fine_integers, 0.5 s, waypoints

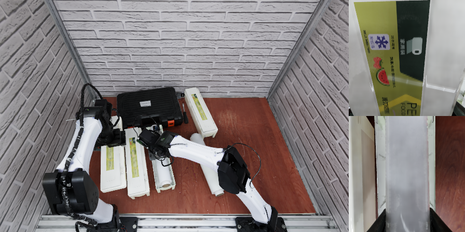R 302 125 86, 40 10 -91, 22 -98 -1, 55. L 280 324 179, 9 2 -100, 22 -98 0, 88. Camera -111 63 885, 62 -1 -78, 0 -100 1
30246,12486,8599,-29986,-3303,-6512,5470,27969,32406,17899,-31136,-3456,-1362,8782

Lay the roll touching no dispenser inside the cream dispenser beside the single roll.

30810,12481,6142,-29969,-3161,-6681,3800,27933,32383,17959,-31111,-3440,-1392,7578
